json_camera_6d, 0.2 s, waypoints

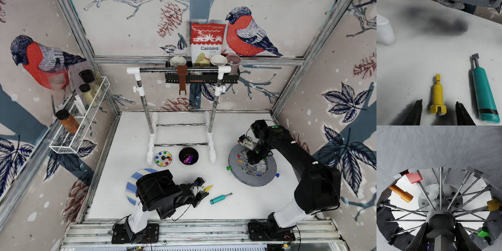R 331 179 845, -2 62 79, 80 -46 38, 32. L 85 340 859, 81 -5 58, 51 56 -66, 39. Camera 894, 1 -63 -77
{"right": {"position": [0.331, 0.179, 0.845], "rotation": [-0.599, -0.638, 0.484, 0.801, -0.461, 0.383], "gripper": 0.032}, "left": {"position": [0.085, 0.340, 0.859], "rotation": [0.295, -0.827, -0.479, 0.506, 0.561, -0.656], "gripper": 0.039}}

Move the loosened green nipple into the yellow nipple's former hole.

{"right": {"position": [0.331, 0.179, 0.845], "rotation": [-0.599, -0.638, 0.484, 0.801, -0.461, 0.383], "gripper": 0.000}, "left": {"position": [0.090, 0.317, 0.837], "rotation": [0.307, -0.814, -0.492, 0.486, 0.579, -0.655], "gripper": 0.040}}
